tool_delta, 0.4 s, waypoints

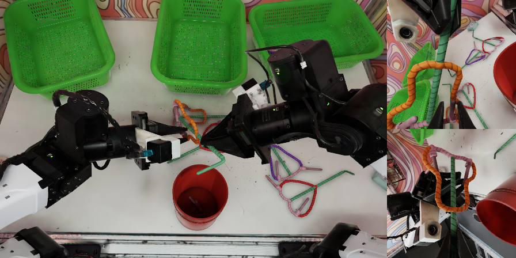R 41 424 194, -81 59 2, 56 77 -30, 7. L -11 491 236, 92 29 27, 4 60 -80, 15. Camera 690, 3 89 45, 100 -3 0

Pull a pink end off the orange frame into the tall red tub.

R500500500500500500497 L510502497500500500486
